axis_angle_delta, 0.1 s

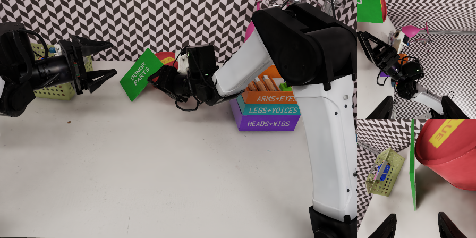R 484 0 69, 62 69 -37, 28 -64 -71, 55. L 367 105 207, 50 -86 -1, 2 -1 100, 60. Camera -157 -24 480, 76 -5 -65, -4 -100 3

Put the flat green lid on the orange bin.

right position: 1.1 0.7 0.1; rotation: 0.49 -0.57 -0.66 0.8; gripper: 5.6
left rotation: -0.52 0.86 0.02 0.1; gripper: 6.0
